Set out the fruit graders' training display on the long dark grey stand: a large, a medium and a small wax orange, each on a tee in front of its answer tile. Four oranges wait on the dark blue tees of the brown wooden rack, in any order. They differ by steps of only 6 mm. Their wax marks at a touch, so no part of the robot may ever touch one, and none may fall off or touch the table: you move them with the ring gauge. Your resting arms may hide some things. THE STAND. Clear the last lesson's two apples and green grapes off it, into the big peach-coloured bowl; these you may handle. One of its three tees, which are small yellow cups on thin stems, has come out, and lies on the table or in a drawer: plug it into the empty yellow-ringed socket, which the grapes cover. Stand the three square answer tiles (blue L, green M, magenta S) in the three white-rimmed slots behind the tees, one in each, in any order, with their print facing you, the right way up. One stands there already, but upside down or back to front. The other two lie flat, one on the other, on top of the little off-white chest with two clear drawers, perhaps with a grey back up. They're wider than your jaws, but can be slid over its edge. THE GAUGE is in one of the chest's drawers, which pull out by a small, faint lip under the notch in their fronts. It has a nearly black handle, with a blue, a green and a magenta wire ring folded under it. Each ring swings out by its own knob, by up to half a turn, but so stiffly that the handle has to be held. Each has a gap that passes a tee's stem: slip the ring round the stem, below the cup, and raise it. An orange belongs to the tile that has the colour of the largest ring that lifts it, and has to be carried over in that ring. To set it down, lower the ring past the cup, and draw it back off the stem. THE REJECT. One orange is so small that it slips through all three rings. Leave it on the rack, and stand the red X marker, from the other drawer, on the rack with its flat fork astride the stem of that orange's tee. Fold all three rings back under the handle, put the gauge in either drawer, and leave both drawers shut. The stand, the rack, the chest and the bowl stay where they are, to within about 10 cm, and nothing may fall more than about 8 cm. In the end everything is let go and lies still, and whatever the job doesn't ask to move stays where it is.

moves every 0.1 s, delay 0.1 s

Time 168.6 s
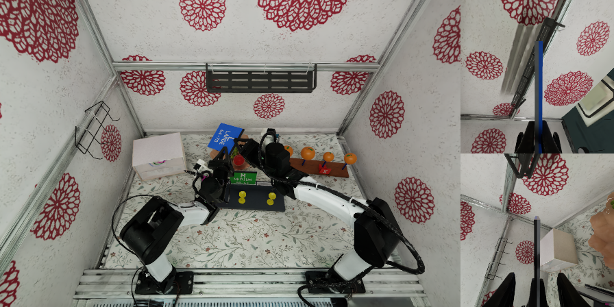C551 R508643383435512575538591518044 L497648381517474595462409482006

R495505507
R495508507498500497500
R496509506498500497500
R496508506498500497500
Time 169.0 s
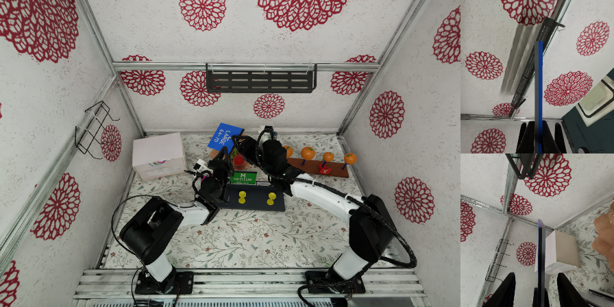C551 R506642385435512575537591518044 L497648381517474595462409482006

R496507506498500497500
R498507504498500497500
R500507502498500497500
R501508500498500497500
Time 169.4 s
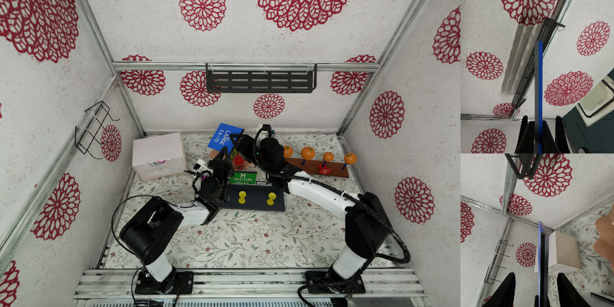C551 R505642387435512575538591518044 L497648381517474595462409482006

R501507500498500497500
R501507500
R501506500
R501506500499500498460
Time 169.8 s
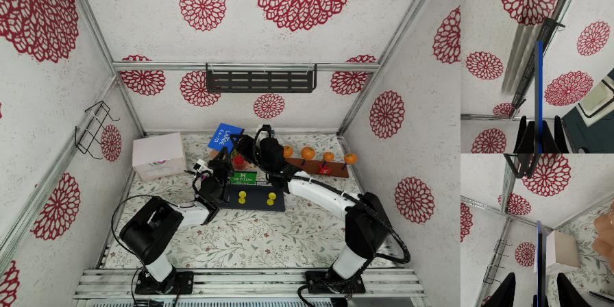C551 R505643387435513575538591517044 L497648381517474595462409482006

R501504500499500499460
R501502500500500499476
R500502500500499499495
R500502500500499500495
